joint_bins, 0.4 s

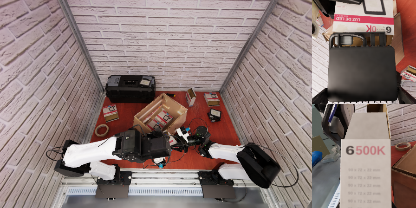R joints 36 76 16 54 -63 11, 144 -21 192, -14 99 -4, 95 13 -27, 38. L joints -85 74 92 -87 -40 73, 128 77 326, 66 -22 -72, -28 81 -51, 90. Camera -128 71 893, 63 -1 -78, 0 -100 2

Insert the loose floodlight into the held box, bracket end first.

128 127 129 125 128 126 96 128 128 128 128 129 128 135
